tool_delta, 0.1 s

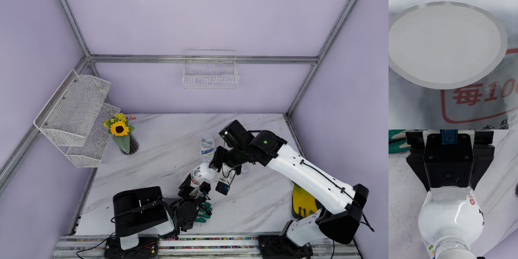R 83 622 334, -47 87 15, -85 -49 21, 29. L 17 754 350, 23 6 97, 85 48 -23, 63. Camera 882, 1 77 64, 100 -1 0

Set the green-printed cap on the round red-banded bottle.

R496497518502499504471 L501500500500500499460
